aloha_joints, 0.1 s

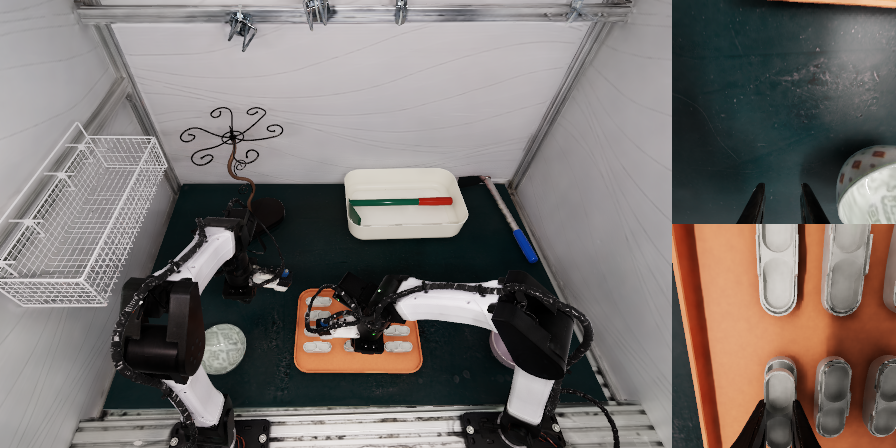R joints 57 106 67 -41 -6 -31, 189 7 34, 2 20 -98, 100 -4 1, 18. L joints -6 96 70 -64 0 84, 292 275 92, 0 0 -100, -100 0 0, 26. Camera -142 77 865, 65 -3 -76, -3 -100 1
[-0.110, 1.679, 1.222, -1.123, -0.002, 1.465, 0.28, 0.988, 1.849, 1.177, -0.721, -0.098, -0.544, 0.19]

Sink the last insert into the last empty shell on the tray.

[-0.110, 1.679, 1.222, -1.123, -0.002, 1.465, 0.29, 0.989, 1.856, 1.183, -0.727, -0.095, -0.548, 0.35]
